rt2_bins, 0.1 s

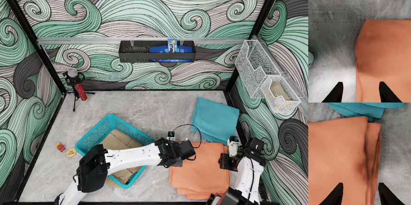R 199 -398 81, 39 4 -92, -13 -99 -10, 56. L 220 -143 83, 40 -14 -91, -10 -99 11, 56. Camera -125 -63 890, 65 0 -76, 0 -100 0

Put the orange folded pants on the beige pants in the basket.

0 128 128 124 128 128 128 103 128 127 123 127 127 128 104
